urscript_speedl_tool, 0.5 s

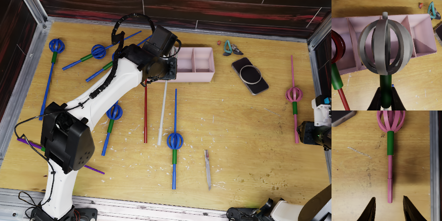R 473 770 272, 3 88 48, 100 1 -8, 40. L 17 709 454, 29 85 43, 96 -24 -17, 15. Camera 846, 2 92 40, 100 -2 0

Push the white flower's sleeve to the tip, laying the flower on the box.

speedl(in_tool([-0.004, 0.000, 0.002, 0.00, 0.00, 0.00]), a=5) # right
rq_move(145) # right
speedl(in_tool([-0.008, -0.007, 0.013, 0.01, -0.01, -0.01]), a=5) # left
rq_move(218) # left
